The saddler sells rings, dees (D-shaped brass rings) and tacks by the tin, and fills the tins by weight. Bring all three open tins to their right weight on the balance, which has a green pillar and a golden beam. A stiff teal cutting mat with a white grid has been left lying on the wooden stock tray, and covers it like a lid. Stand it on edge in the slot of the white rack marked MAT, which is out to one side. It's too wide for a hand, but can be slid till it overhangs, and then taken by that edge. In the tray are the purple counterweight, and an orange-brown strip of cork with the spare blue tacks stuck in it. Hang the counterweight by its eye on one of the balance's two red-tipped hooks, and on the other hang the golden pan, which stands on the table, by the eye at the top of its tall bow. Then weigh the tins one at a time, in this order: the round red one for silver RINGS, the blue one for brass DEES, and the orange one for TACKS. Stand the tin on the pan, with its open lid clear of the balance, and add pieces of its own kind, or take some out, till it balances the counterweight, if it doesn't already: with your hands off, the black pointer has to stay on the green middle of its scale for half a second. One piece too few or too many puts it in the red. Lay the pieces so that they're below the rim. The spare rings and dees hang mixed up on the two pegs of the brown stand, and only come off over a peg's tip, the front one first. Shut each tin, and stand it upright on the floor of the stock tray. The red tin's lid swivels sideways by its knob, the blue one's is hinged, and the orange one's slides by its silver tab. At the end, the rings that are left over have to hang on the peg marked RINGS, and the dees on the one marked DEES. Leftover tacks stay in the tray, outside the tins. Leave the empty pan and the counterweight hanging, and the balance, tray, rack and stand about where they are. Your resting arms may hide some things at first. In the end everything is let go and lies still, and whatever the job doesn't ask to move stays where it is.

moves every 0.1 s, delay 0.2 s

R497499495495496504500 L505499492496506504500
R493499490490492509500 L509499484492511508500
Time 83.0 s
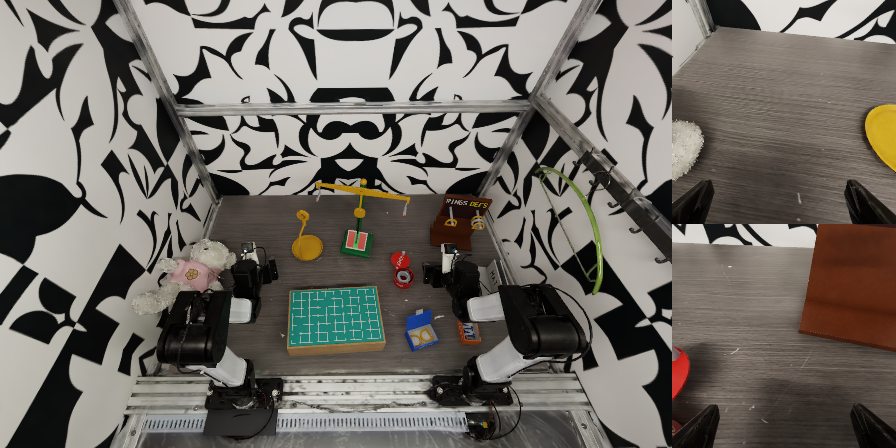C552 R589713382495549587600497507089 L435711383488545588599497515089

R490496487487488513490 L514497477489516511492
R487493487486486515490 L517498475487519512492
R483497484483484517488 L517504472484520513489
R481500480481483517493 L517510470481521514493
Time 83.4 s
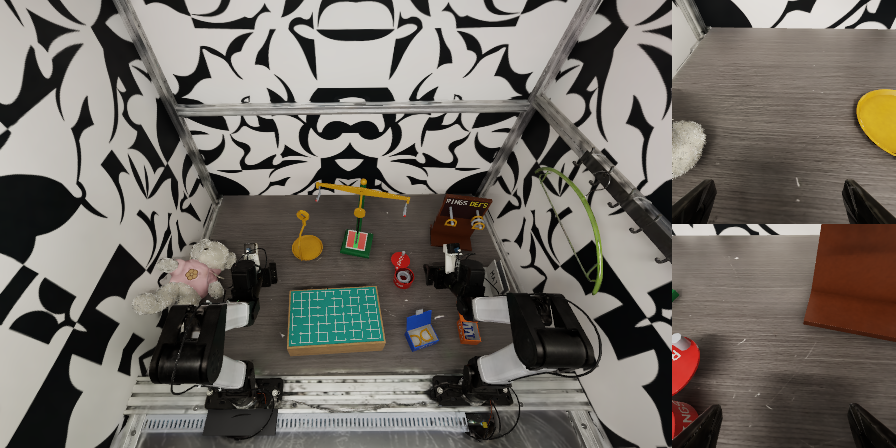C552 R589712380485556582599507513080 L438708378493549587600506505081

R480500478480483517490 L517509469481522514491
R479498477480483518493 L516505471482522513494
R478495476481483518489 L516500472484523513490
R478494475481483518492 L516499472484523512493
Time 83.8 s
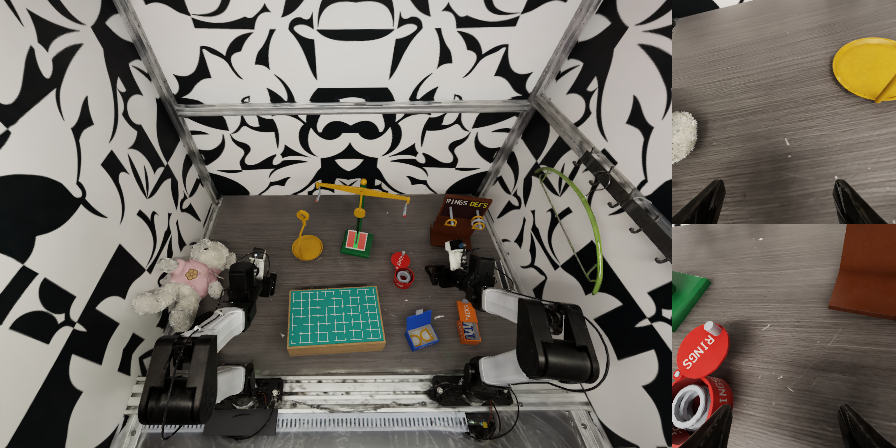C552 R585711376464565566593527524066 L442709368502564576596519482068

R478495474481483519490 L516499471484523512490
R478497473480483519493 L516499470484524512493
R478497472480483520489 L516497470484524511491
R477494472480484520492 L515496469485524511494
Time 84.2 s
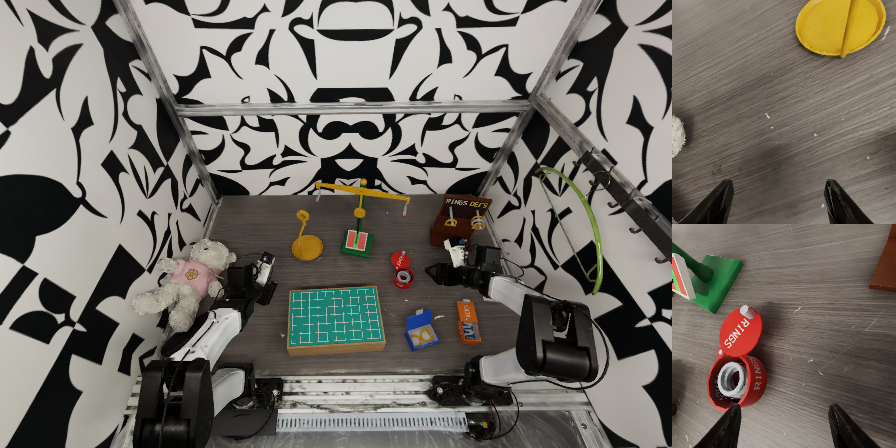C552 R582709372448568552585543529055 L445709362507574567589526462057

R477491472481485521491 L514495469485523510490
R477489472481485521495 L514495468485523510493
R476488473481486522500 L513494468484523510495
R476487473481486522500 L512493468484523510500
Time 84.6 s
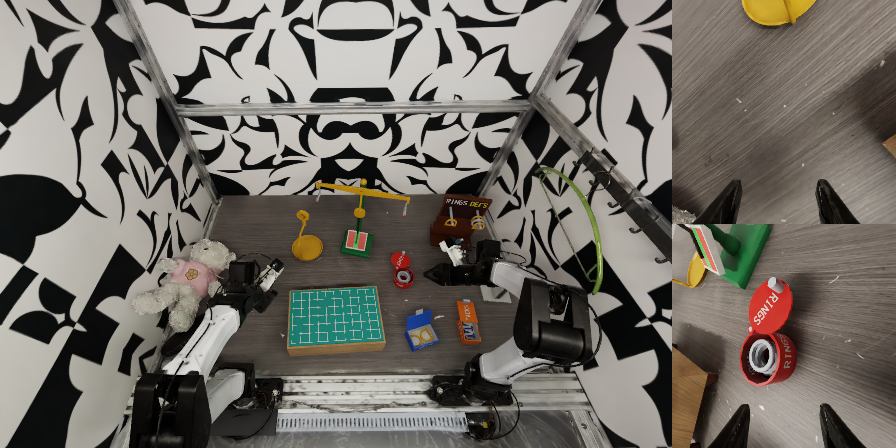C552 R577709367432566532573561531043 L448708354511584553575528440046

R476485473481487523500 L510492467485523510500
R475483472480487523500 L508493466484522510500
R474481473480488523500 L506494466484522510500
R473480473480489523500 L504493466484522511500
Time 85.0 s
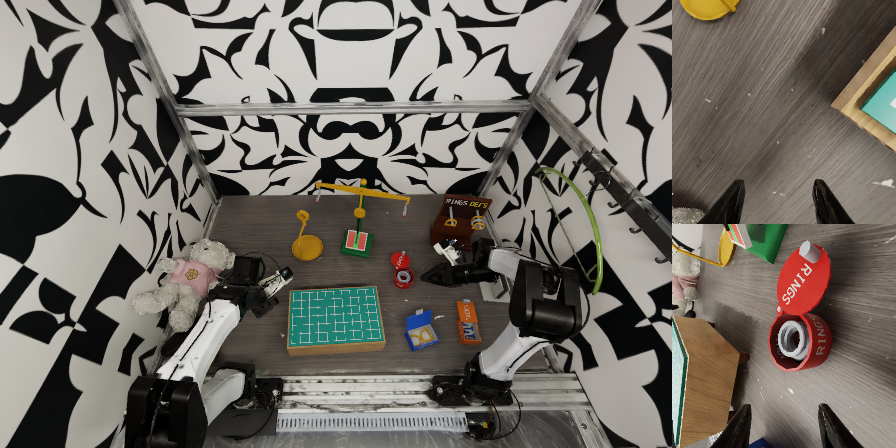C552 R572708363419557512558576528043 L452706346513591538557525422045

R470479474480489523500 L504493466483522511500
R469478474479489523500 L503492466483522511500
R468477476478490523500 L503492468483521511500
R467476477478491523500 L504492469483521511500
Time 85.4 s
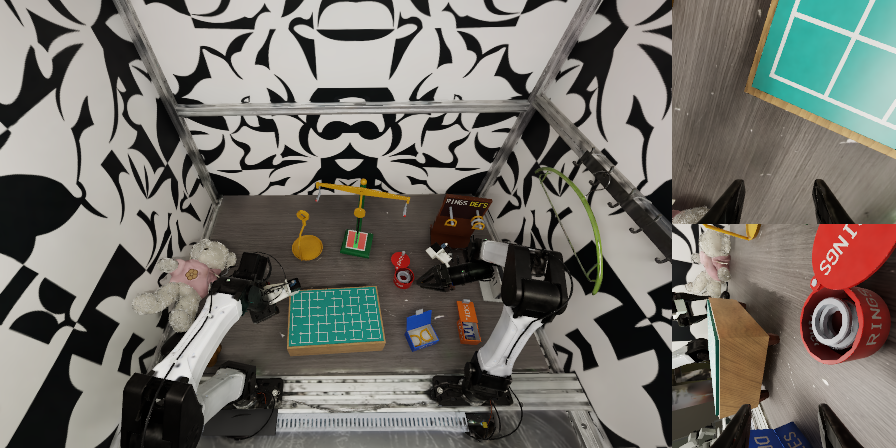C552 R566707357410543493541589521043 L454704338511597523536517408045

R467477480482495518500 L506492473484520510500
R470478485487499512500 L506493477486517509500
R474480489492502508500 L504493481488513507500
R480483492493504505500 L502494484490510506500
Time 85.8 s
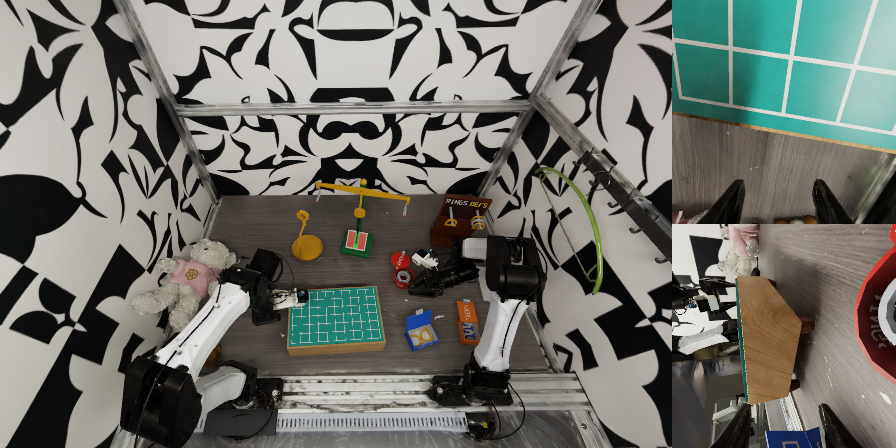C552 R556706352406528478526596512043 L458702333505599509515508401045

R488484497495504504500 L503494488493506504500
R494485501496504503500 L505495491495503503500
R496487501495504503500 L506495493496501502500
R497487500495503503500 L507495495497500502500
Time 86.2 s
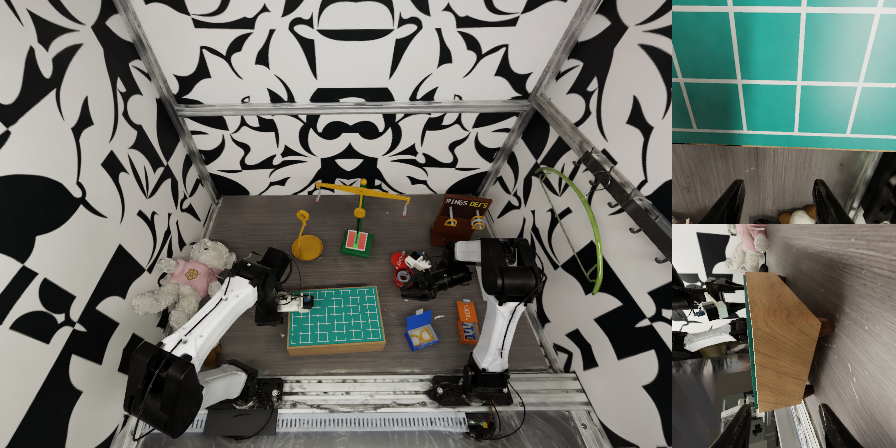C552 R552704350406526478524597510043 L460702330502600503506502400045

R497487499495503503500 L507495496497499501500
R497487498495502503500 L507495496498499501500
R497488497495502503500 L504495496498498501500
R498490497496501502500 L502495496498498501500
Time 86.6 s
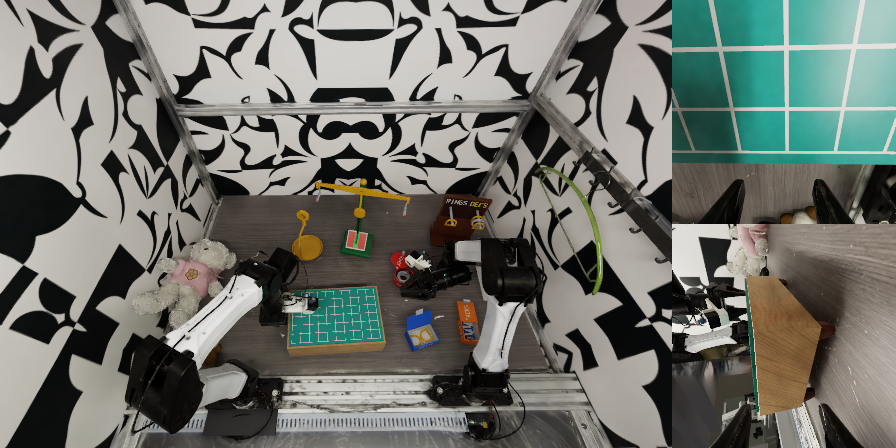C552 R552704350405525479523597509043 L462702330501600502504502400045

R498494497497500501500 L500495497498498501500
R499497497 L499496497
L499496497
L499496497
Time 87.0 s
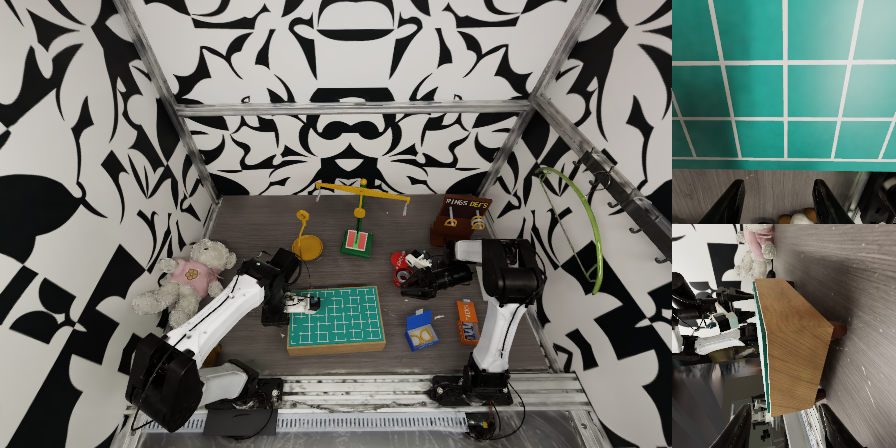C552 R551701350405522480521598505043 L463702330501600502505502400045

L499496496
L499498496
L499499497
L499500498
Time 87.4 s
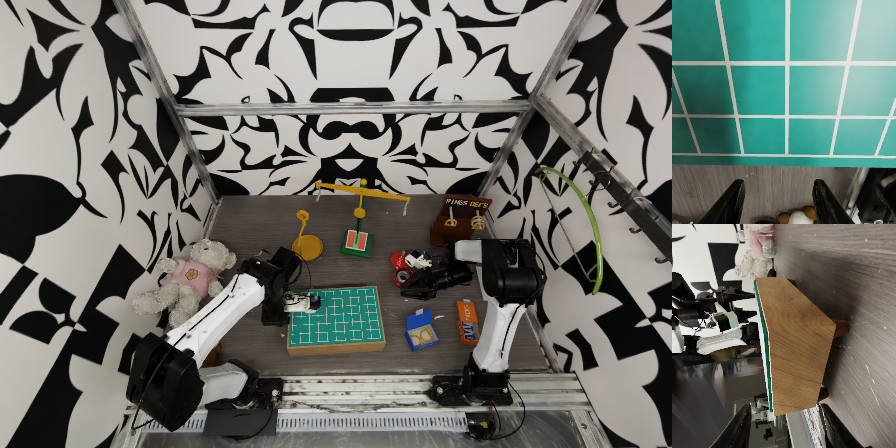C552 R551701350405522479521598504043 L463701330501600501506501400045

hold
hold
hold
hold
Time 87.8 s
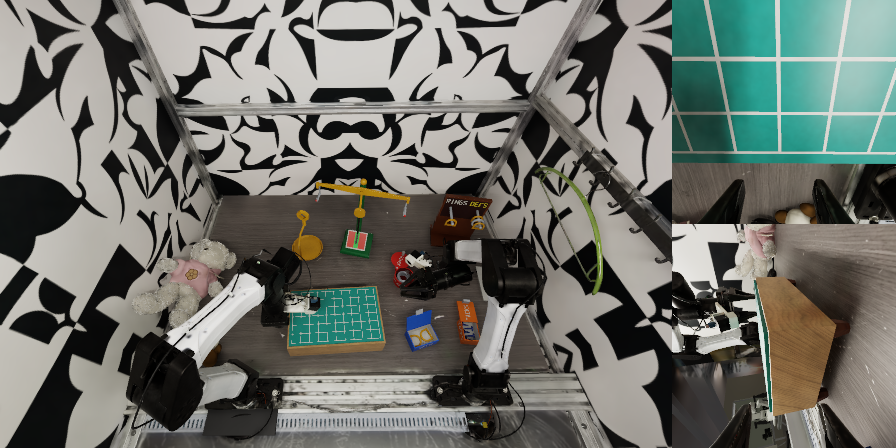C552 R551701350405522479521598505043 L463701329500600500506500400045

L503500501
L507500501
L510499501
L510499502
L508499502500499499500
L508500502
L509500502
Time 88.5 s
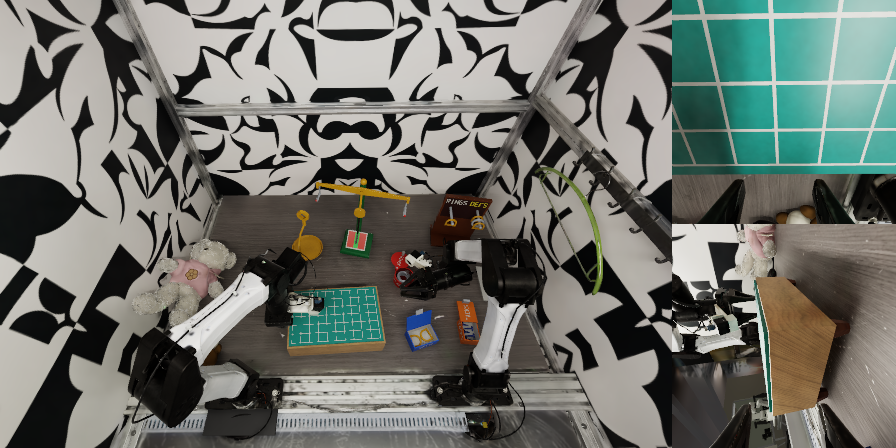C552 R551701350405522479521598505043 L466700329500600499505499400045

L511500502
L509500502
L506500502
L505500501
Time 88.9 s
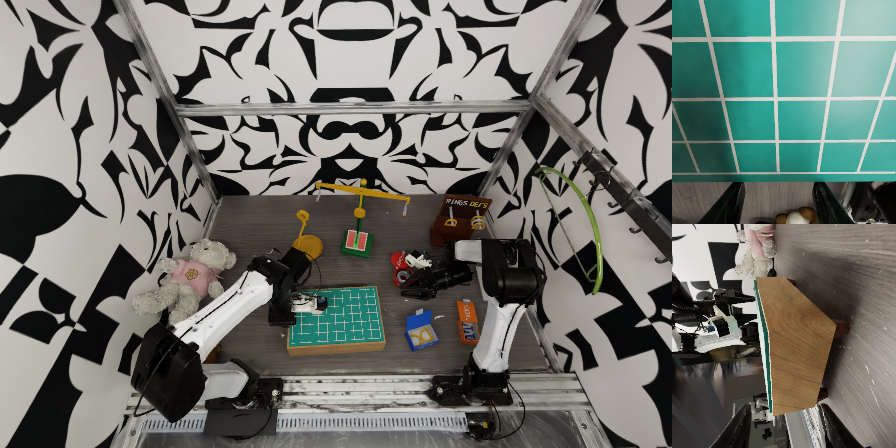C552 R551701350405522479521598505043 L468700329499600499505499400045

L505500502
L505501502
L504501502
L504500502
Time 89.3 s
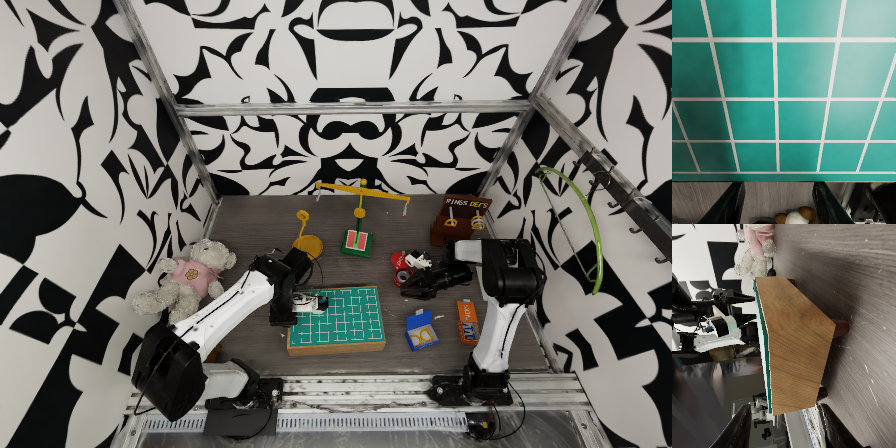C552 R551701349405522479522598505043 L468700329499600499506499400045

L504500501
L503500501
L503500500
L502500500
L502500500
L502500500
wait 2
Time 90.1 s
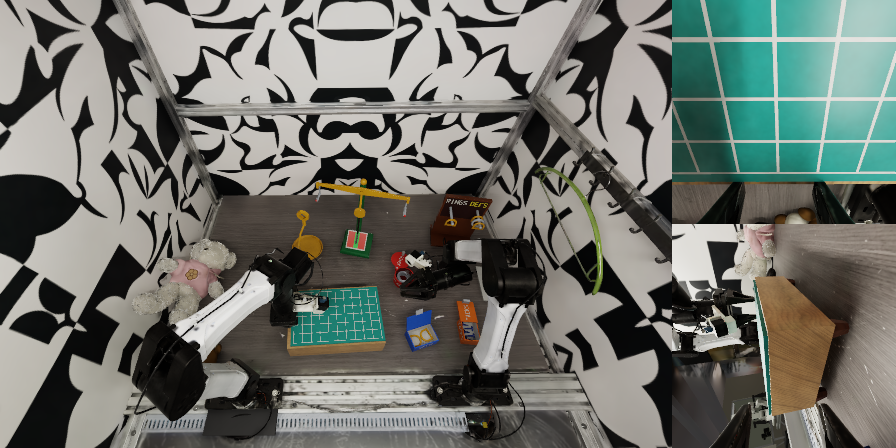C552 R551701349405522479522598505043 L469700329500600499506499400045

hold
L504500500
L508500501
L513501501
L516501502499499500500
L517501502
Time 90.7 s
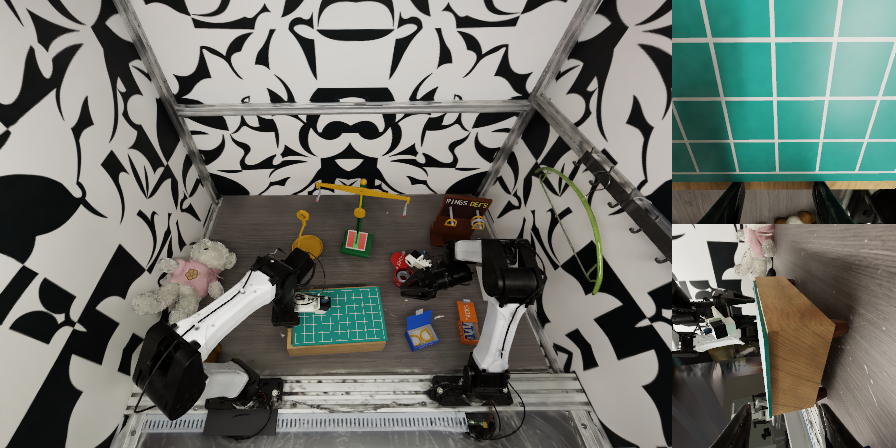C552 R551701349405522479522598505043 L472700329501600499505499400045

L516500502
L514500502
L508500501
L506500501
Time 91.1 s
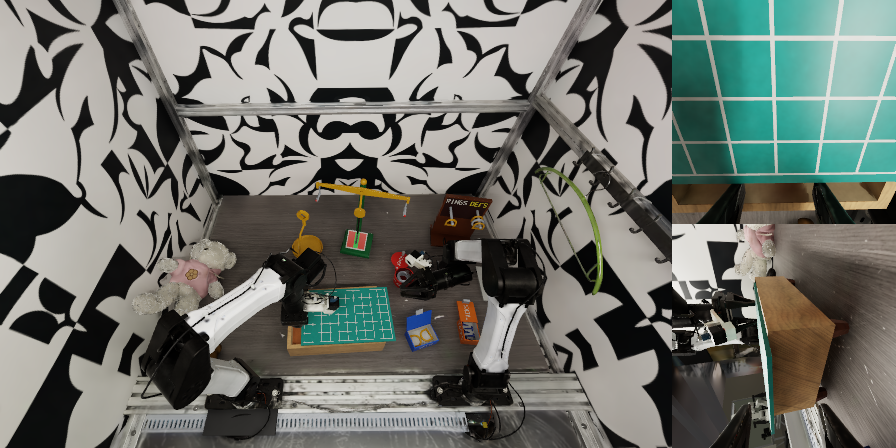C552 R551701349405522479522598505043 L477701329501600498505498400045

L506500502501499500500
L508500502
L508500502
L509500503
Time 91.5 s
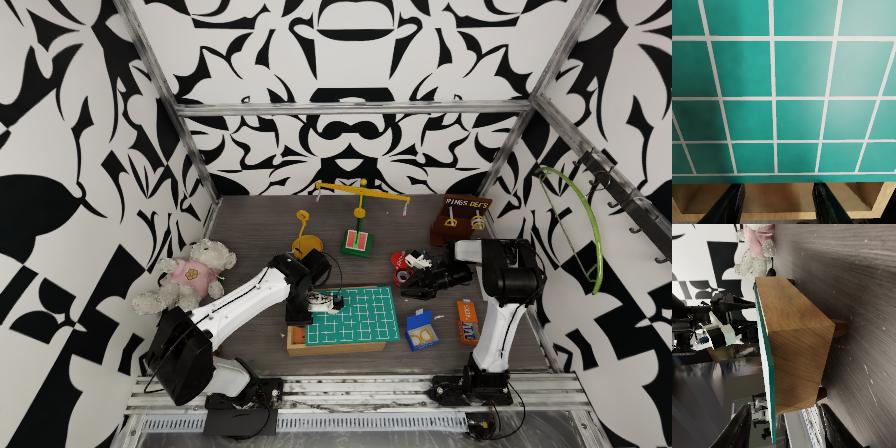C552 R551701349405522479522598505043 L479701329502600498506498400044

L506500503
L502500502
L500500502
L499500502
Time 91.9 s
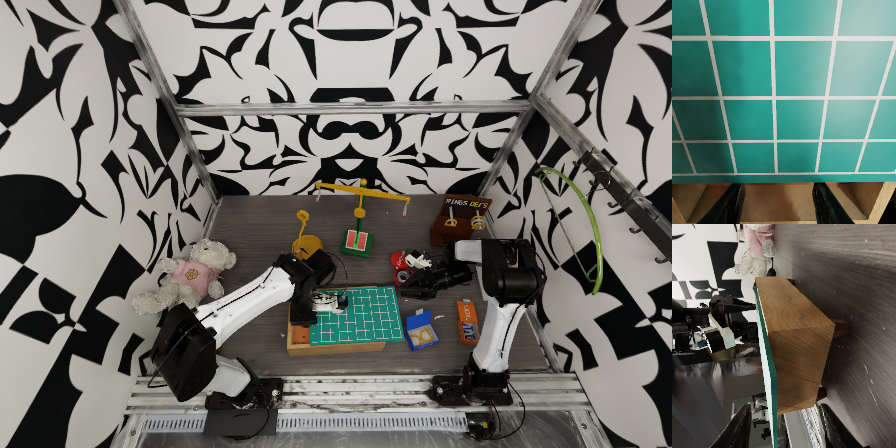C552 R551701349405522479522598505043 L481701330502600498506498400044

L499500502
L499500502
L499500502
hold
hold
L498500501
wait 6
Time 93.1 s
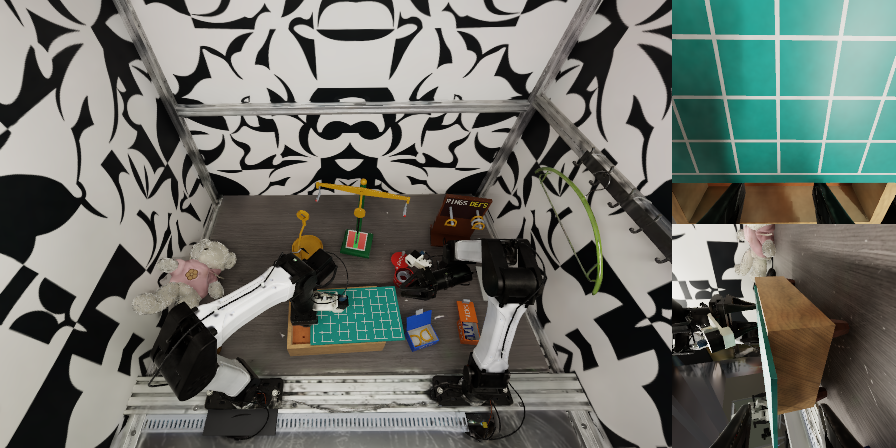C552 R551701349405522479522598505043 L482701330502600499506499400044

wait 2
R494500498500499500500 L497493499
R487500495500498500500 L494486499
R481499492500496500500 L489476499
R479497493500496501500 L485469497
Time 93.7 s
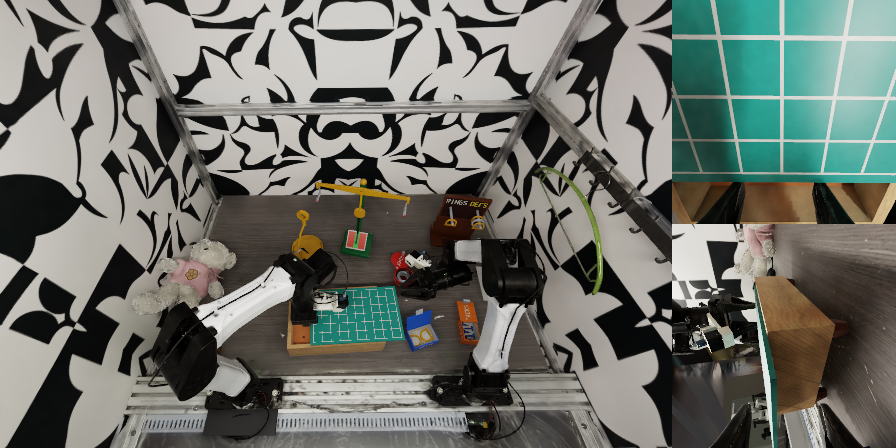C552 R550702349405523478522597505043 L482700331502600500506500400044

R480496495501498501500 L483471500503496496500
R480496496500499502500 L484476504507491492500
R481495497500499502500 L487485510509487489500
R482494500501499503500 L492492514510486487500
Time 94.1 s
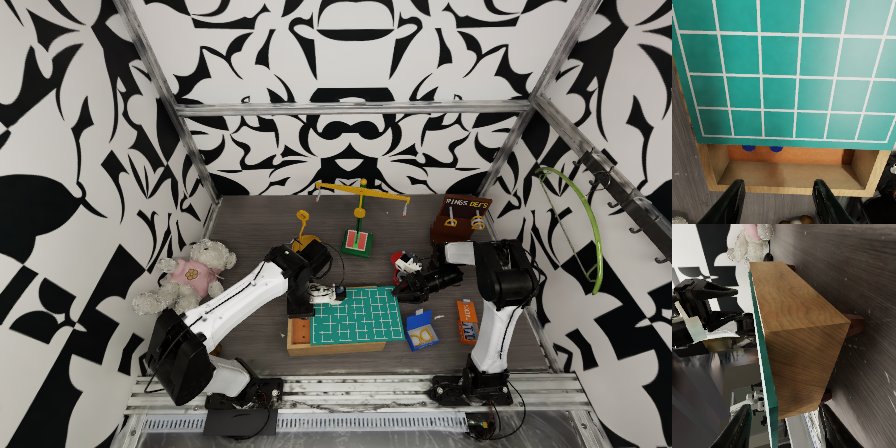C552 R543702344407524471523597506043 L479691333506600505511504401044

R486495501 L497499520510485485500
R489494502 L501501525511484483500
R493494503501502503500 L504499529513484482500
R495494505501502503500 L505498531514484481500
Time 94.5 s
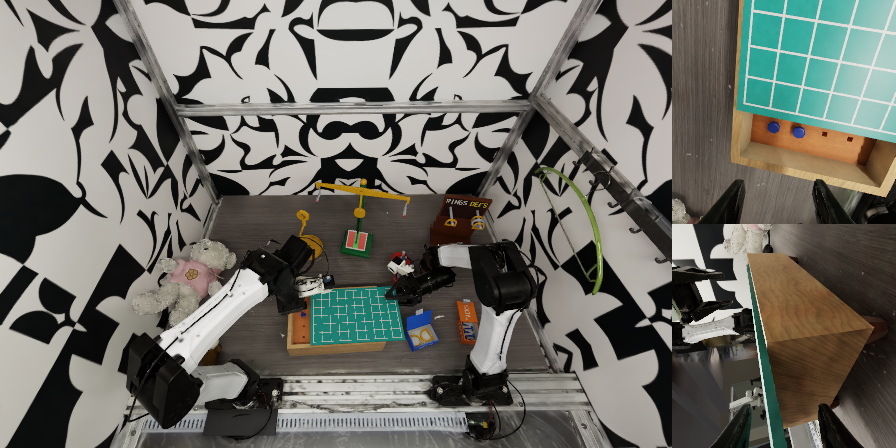C552 R539702343408524468523597506043 L475689338515597517527513405044

R497488505501501503488 L506496533515484480500
R497481504501501503488 L505495535515484480500
R497475504501501503482 L505493537516484480495
R497470504501501503487 L505491538516485480495
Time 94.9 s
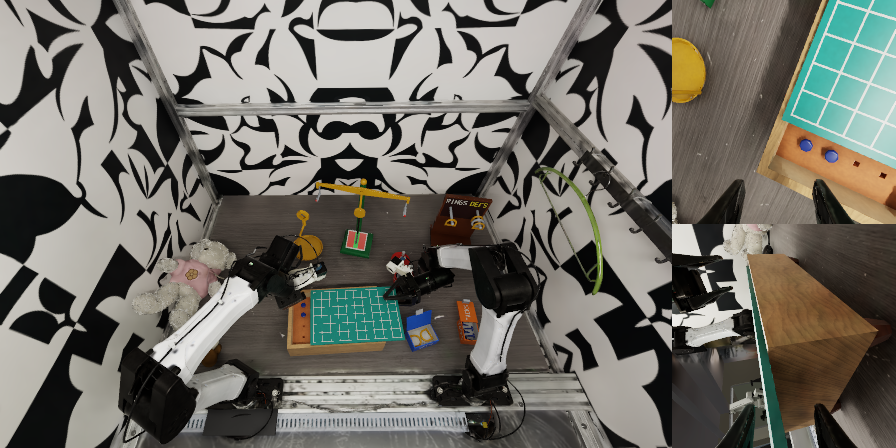C552 R538702343408524469524597506032 L474690347524591533546519413044

R497469503501501503483 L504490538517485479500
R498469502500501503489 L503489539517485479500
R498476502500501503485 L502487540518485479500
R498482503500501503490 L502485542519485479500
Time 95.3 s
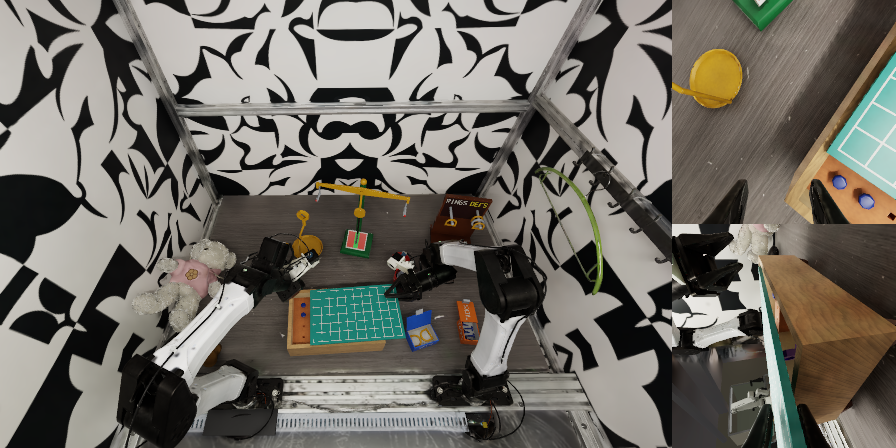C552 R538696343408524469523597507010 L474691356531582548563520425040

R499492503502500501494 L501484543519485479500
R500499503504499499495 L500484544519484479500
R500499503504499499495 L499484545519484479500
R500499503504499499495 L498484545519485479500
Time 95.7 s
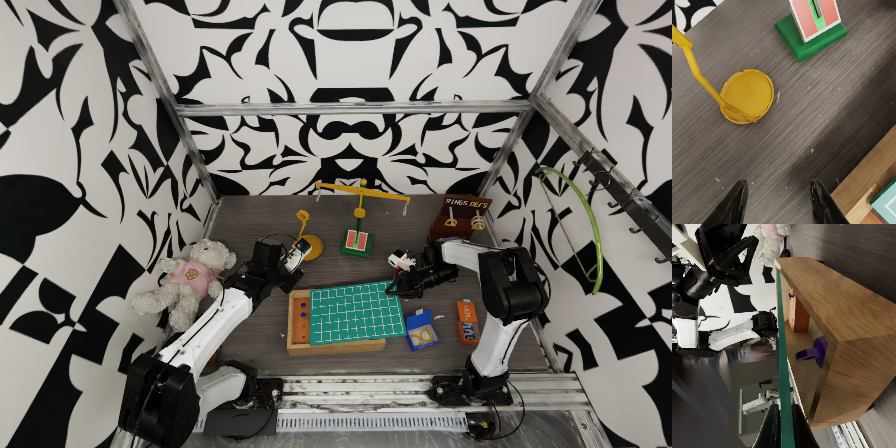C552 R538691343407520470520598503005 L473691367533569564578518440040

R500499503504499499495 L496483546520484479500
R500499502504499499495 L495480546520484479500
R500500502503499499495 L496479544520485480500
L495478541519486482500
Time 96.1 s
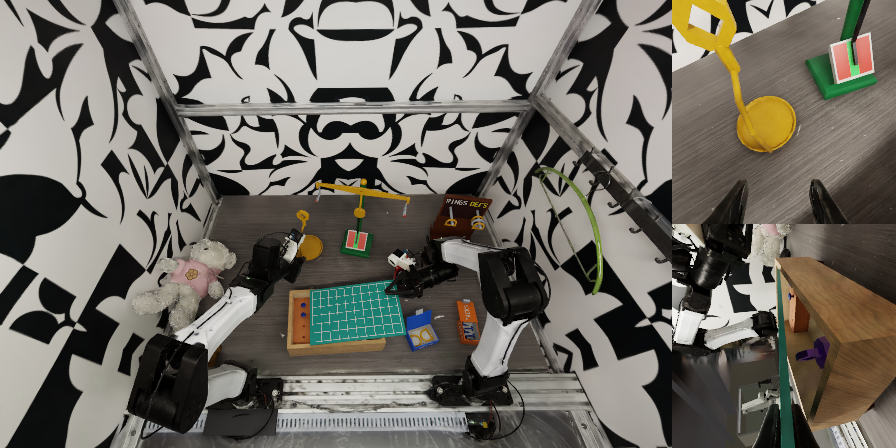C552 R538691343407520470520598504005 L473691378534555576588510454040

R501502501 L495479535518487484500
R501503501 L495481525515490488500
R501502501 L496483519511493492500
R500502500 L498485516509496495500
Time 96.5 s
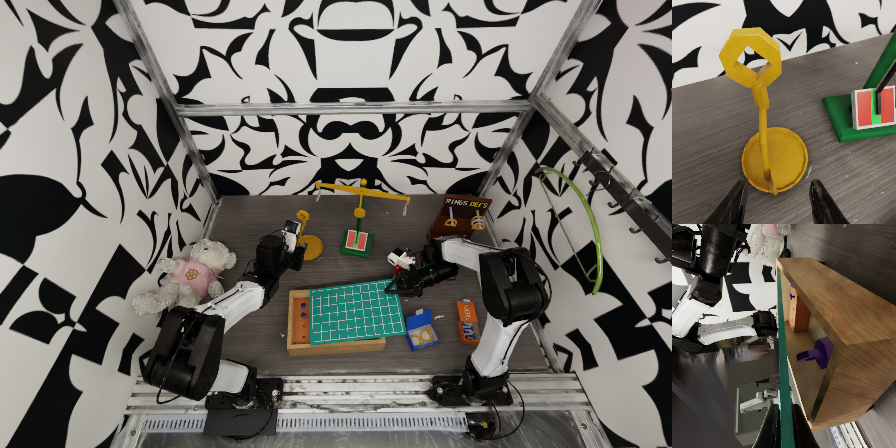C552 R537690344407521470520598505005 L473690389531542586594501466040

L499489515507498497500
L500488516506498498500
R500502500 L500485516507498498500
R500502500 L501484516507499498500
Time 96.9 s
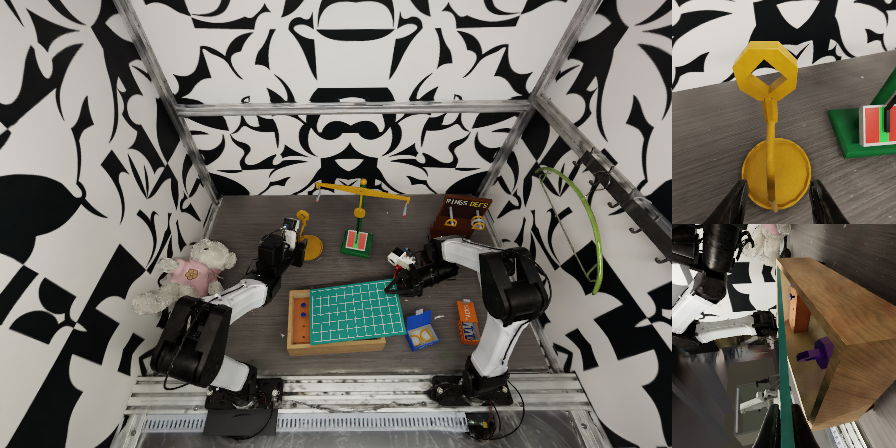C552 R537690344407521470520598505005 L473690392530540587595499468040

L501487515507499499500
L500488513506499499500
L499487510506499499500
L499486507506499499500
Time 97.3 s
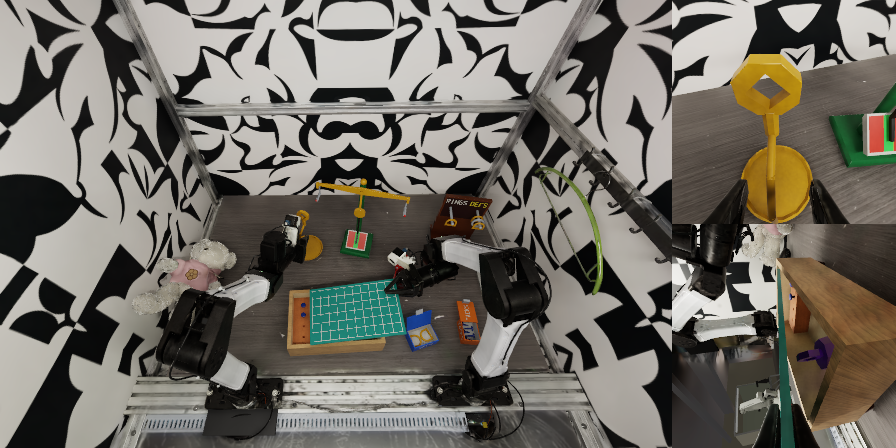C552 R537690344407521470520598505005 L474690395529539587595499468040

L499486506506499499500
L499487506506499499500
L498487506506499499500
L499488505505499499500
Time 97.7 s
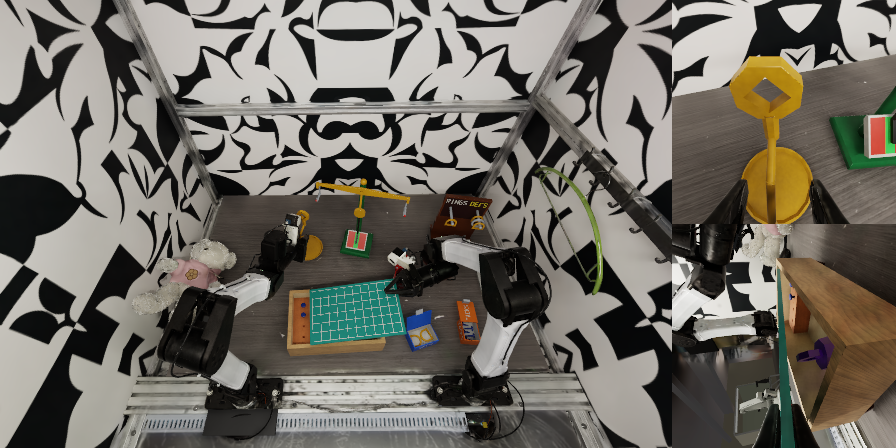C552 R537690344407521470520598506005 L474689395529538588595499469040

L499492504504499499500
L499495503
L499499501
hold
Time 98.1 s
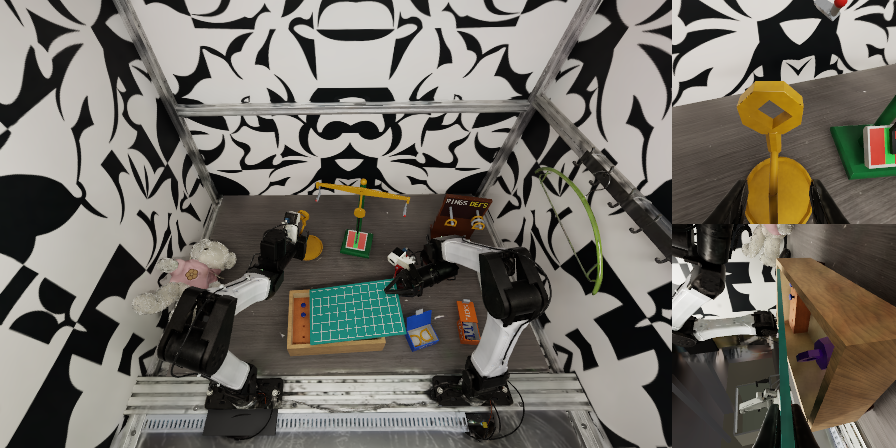C552 R537690344407521470520598506005 L474687397529534590595500469040

L499502500
L499503499
L499502499
L499502499
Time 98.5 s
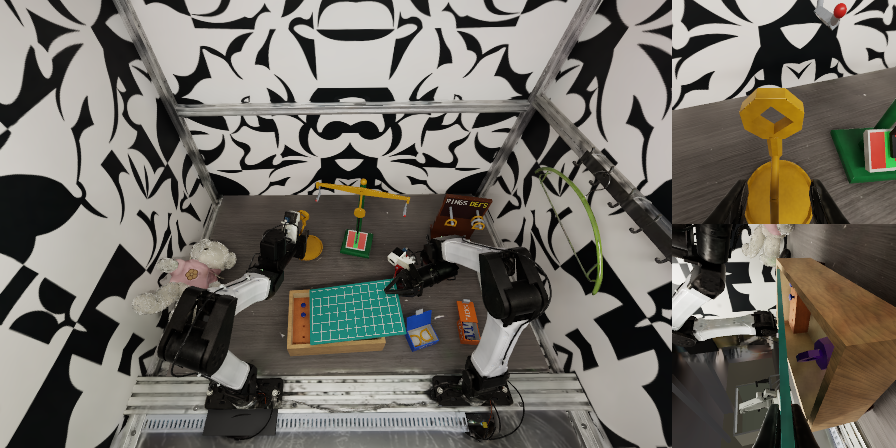C552 R537690344407521470520598506005 L473686397529533590595500470040

L499502499
L499502499
L500502499
L500502499
L500502499
L500502499
L500502499
L500502499
L500502499
L500502499
hold
R501494500 L502503508
R500487500 L503503516
R500477500 L505502522
R500467500 L506497524
R500460500 L506495520
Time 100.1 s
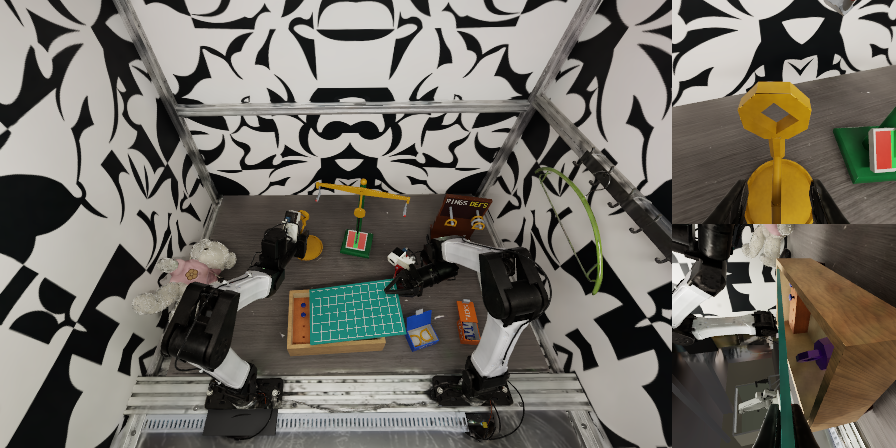C552 R537689344407523470521597509005 L474689401528535589595500470040

R500456498496501501496 L505496518
R509453494498506500496 L504496513
R518449492500510500496 L504496511
R516457492497510501496 L503495508
